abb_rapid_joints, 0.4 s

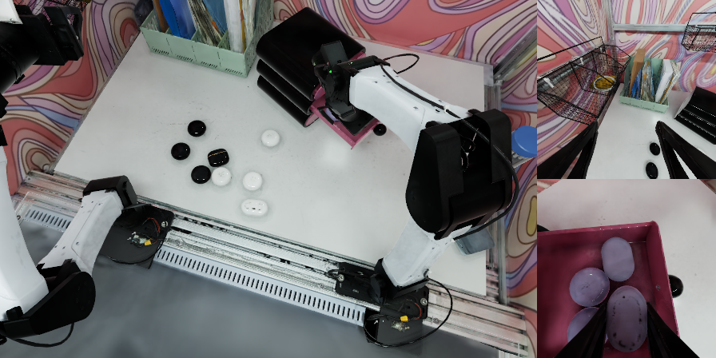R joints 34 107 80 -52 31 69, 366 -160 98, 43 -33 -84, -62 -79 0, 41. L joints 26 35 68 -50 11 3, 198 362 387, 93 23 -27, 24 -97 0, 72. Camera -96 -66 696, 38 10 -92, 28 -96 0
T_ROB_R: MoveAbsJ [34.4,107.0,79.9,-52.0,30.9,69.0], vmax, fine, tool0;
T_ROB_R: g_MoveTo 41.1;
T_ROB_L: MoveAbsJ [26.0,35.0,68.4,-49.7,11.4,3.2], vmax, fine, tool0;
T_ROB_L: g_MoveTo 71.6;

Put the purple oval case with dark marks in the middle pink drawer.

T_ROB_R: MoveAbsJ [34.3,106.9,80.5,-52.3,30.4,68.9], vmax, fine, tool0;
T_ROB_R: g_MoveTo 56.1;
T_ROB_L: g_MoveTo 71.7;
